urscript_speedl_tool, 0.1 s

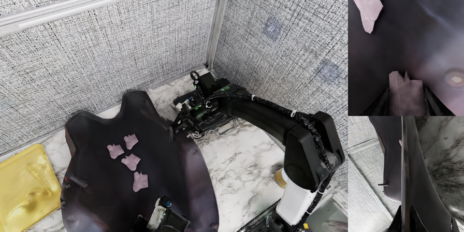R -9 573 300, -83 47 -30, 54 81 -22, 11. L -100 691 19, -36 86 37, 82 48 -32, 50. Camera 752, -1 85 53, 100 1 0

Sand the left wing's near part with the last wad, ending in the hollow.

speedl(in_tool([0.000, 0.000, 0.000, 0.00, 0.00, 0.00]), a=5) # right
rq_move(252) # right
speedl(in_tool([0.034, 0.029, 0.003, -0.05, 0.01, -0.11]), a=5) # left
rq_move(224) # left
